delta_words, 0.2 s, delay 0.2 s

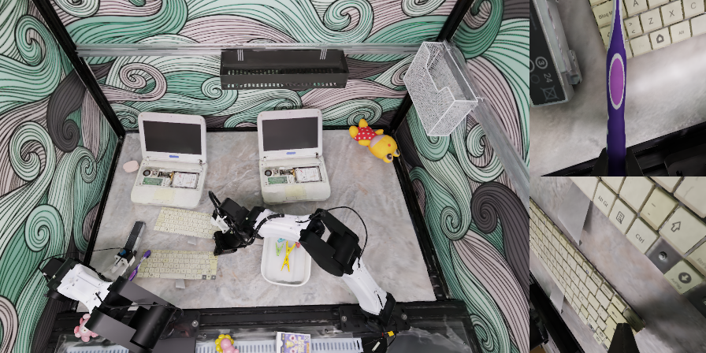R -143 966 317, -59 77 -24, 69 64 34, 0. L -410 928 183, 6 99 9, 94 -2 -35, 13. Camera 987, 1 84 53, 100 -1 0

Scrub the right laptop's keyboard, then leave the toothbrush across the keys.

R right 4 down 16 near 1 ccw 1 tipright 1 L right 1 down 7 away 1 tipnear 1 cw 2 tipleft 1 close 2
